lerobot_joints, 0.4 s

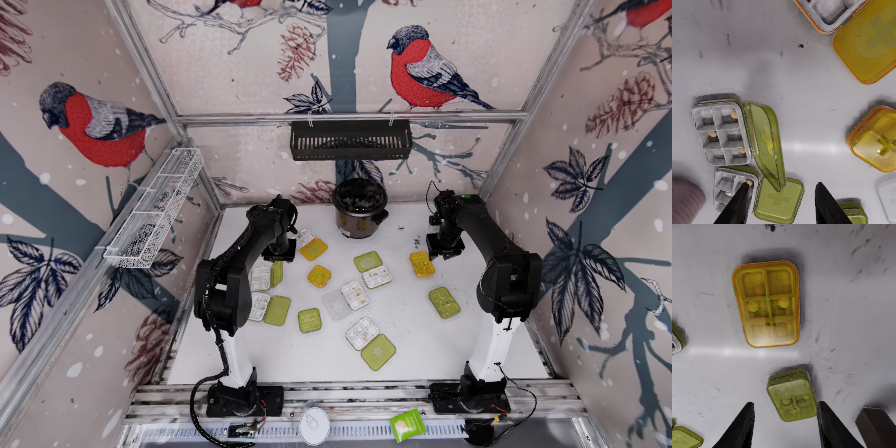R joints 4 115 104 -81 1 0, 379 -283 124, -2 -1 -100, 6 -100 1, 42. L joints -12 111 95 -69 -5 -10, 385 235 113, 11 8 -99, -2 -100 -8, 42. Camera -118 50 887, 65 0 -76, -1 -100 -1
{"right_j1.pos": 3.6, "right_j2.pos": 114.9, "right_j3.pos": 104.2, "right_j4.pos": -80.9, "right_j5.pos": 0.9, "right_j6.pos": 0.0, "right_grip.pos": 46, "left_j1.pos": -12.1, "left_j2.pos": 111.1, "left_j3.pos": 95.2, "left_j4.pos": -69.2, "left_j5.pos": -4.6, "left_j6.pos": -10.4, "left_grip.pos": 46}

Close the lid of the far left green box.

{"right_j1.pos": 3.6, "right_j2.pos": 114.9, "right_j3.pos": 104.2, "right_j4.pos": -80.9, "right_j5.pos": 0.9, "right_j6.pos": 0.0, "right_grip.pos": 46, "left_j1.pos": -19.0, "left_j2.pos": 121.5, "left_j3.pos": 105.6, "left_j4.pos": -79.8, "left_j5.pos": -20.7, "left_j6.pos": -20.5, "left_grip.pos": 47}
